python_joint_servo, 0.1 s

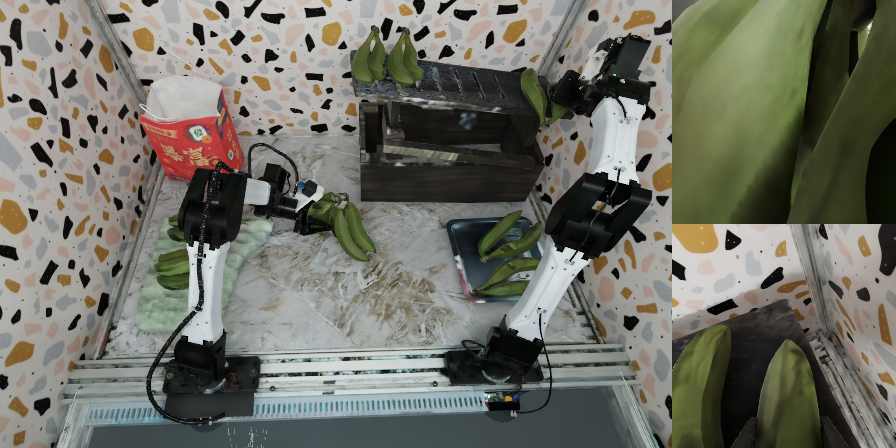R joints -26 122 130 -44 -16 11, 549 -511 308, 83 -8 -56, -30 -90 -32, 35. L joints -14 134 81 -20 76 69, 382 43 48, -16 -96 -22, -99 15 6, 60. Camera -179 46 851, 56 -2 -83, -3 -100 0
right.servo_j([-0.448, 2.130, 2.275, -0.766, -0.284, 0.198])
right.gripper.move(0.035)
left.servo_j([-0.241, 2.347, 1.422, -0.349, 1.334, 1.201])
left.gripper.move(0.060)

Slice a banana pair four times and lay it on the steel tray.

right.servo_j([-0.402, 2.120, 2.243, -0.778, -0.291, 0.215])
right.gripper.move(0.029)
left.gripper.move(0.054)
